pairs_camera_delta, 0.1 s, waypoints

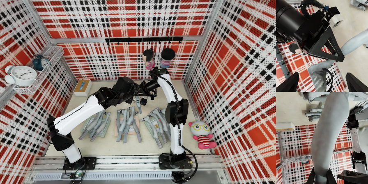R -13 11 783, -86 44 25, 13 67 -73, 17. L -24 -8 717, 37 -19 91, -39 86 34, 79. Camera 876, -2 -64 -77

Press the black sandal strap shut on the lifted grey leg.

R: position x=+0 y=+1 z=+0 rotation rx=+0.1 ry=-0.3 rz=-0.4 grip=-17 | L: position x=+2 y=+0 z=-2 rotation rx=+0.2 ry=+0.5 rz=+1.5 grip=-3
